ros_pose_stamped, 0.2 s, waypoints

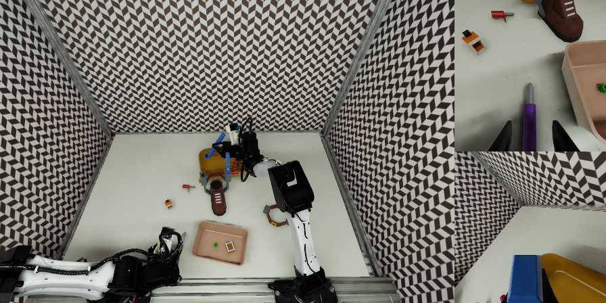R 543 -5 132, 51 84 -20, 60 -51 -62, 12. L 136 136 61, 73 -27 -63, -33 -94 3, 41. Camera -114 -56 892, 63 0 -77, -1 -100 -1
right_pose: {position: {x: 0.5425, y: -0.0050, z: 0.1321}, orientation: {x: -0.762, y: -0.133, z: -0.417, w: 0.477}}
right_gripper: {position: 0.0118}
left_pose: {position: {x: 0.1363, y: 0.1356, z: 0.0605}, orientation: {x: 0.890, y: -0.144, z: 0.423, w: 0.085}}
left_gripper: {position: 0.0409}

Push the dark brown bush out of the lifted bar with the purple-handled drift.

right_pose: {position: {x: 0.5425, y: -0.0047, z: 0.1322}, orientation: {x: -0.762, y: -0.133, z: -0.418, w: 0.476}}
right_gripper: {position: 0.0000}
left_pose: {position: {x: 0.1411, y: 0.1353, z: 0.0310}, orientation: {x: 0.892, y: -0.156, z: 0.417, w: 0.073}}
left_gripper: {position: 0.0404}
